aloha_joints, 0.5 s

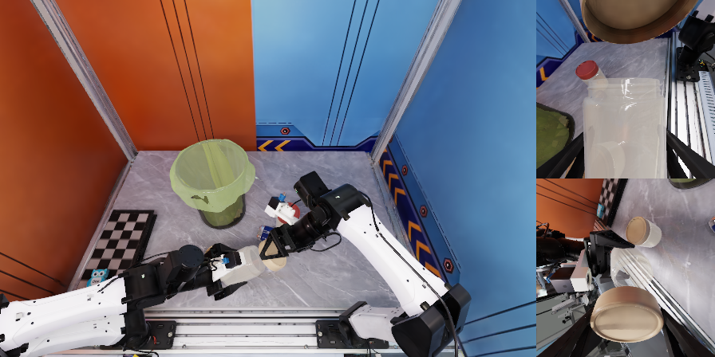R joints 31 75 76 -79 -44 3, 146 -81 258, -20 69 -70, 45 -57 -69, 83. L joints -64 53 32 -10 1 14, 138 17 175, 37 -76 -53, -93 -31 -20, 83. Camera -117 -61 868, 64 -1 -77, 0 -100 0
[-1.108, 0.933, 0.559, -0.181, 0.012, 0.243, 0.89, 0.545, 1.306, 1.334, -1.370, -0.765, 0.056, 0.88]

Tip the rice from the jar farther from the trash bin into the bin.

[-1.171, 0.912, 0.451, 0.094, 0.015, 0.124, 0.78, 0.565, 1.295, 1.301, -1.322, -0.762, 0.074, 0.77]
